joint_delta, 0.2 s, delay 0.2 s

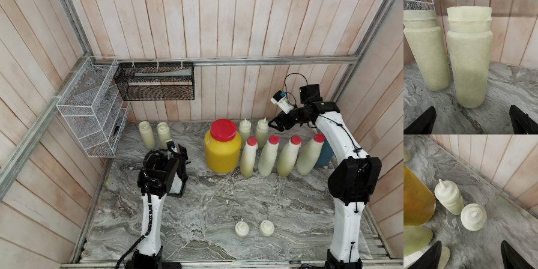R joints 6 126 127 -52 -26 -30, 549 -175 220, 50 50 -71, 71 -71 0, 73. L joints -10 133 51 74 -34 -4, 513 303 52, 91 39 -11, 39 -92 0, 90. Camera -139 101 911, 66 4 -75, 3 -100 -3

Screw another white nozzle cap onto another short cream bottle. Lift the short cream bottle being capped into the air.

R576274346413607407501 L500500500500500500501
